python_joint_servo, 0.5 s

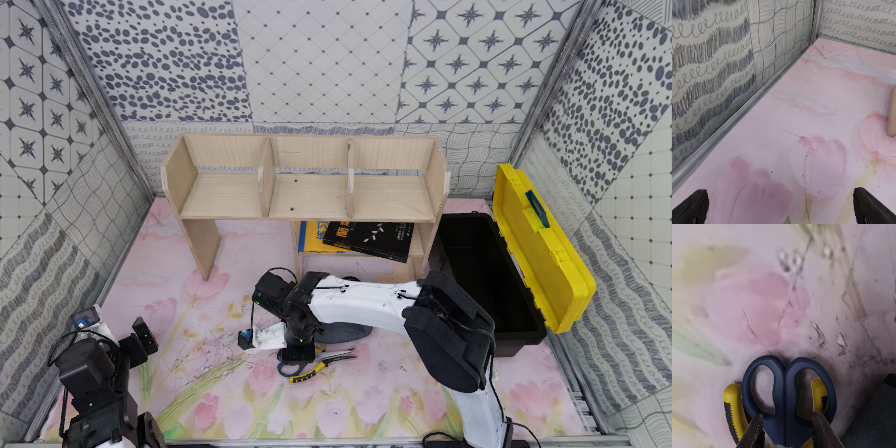R joints 58 115 84 -49 -6 -36, 196 63 44, -3 20 -98, 99 10 -1, 26. L joints 28 14 6 -14 0 0, 212 418 118, 82 43 -38, 47 -88 1, 88. Camera -117 -17 799, 68 -2 -73, -2 -100 1
right.servo_j([1.016, 2.014, 1.472, -0.861, -0.102, -0.626])
right.gripper.move(0.026)
left.servo_j([0.495, 0.240, 0.102, -0.240, 0.008, 0.008])
left.gripper.move(0.088)

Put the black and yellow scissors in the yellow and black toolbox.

right.servo_j([1.028, 2.082, 1.404, -0.713, -0.097, -0.617])
right.gripper.move(0.025)
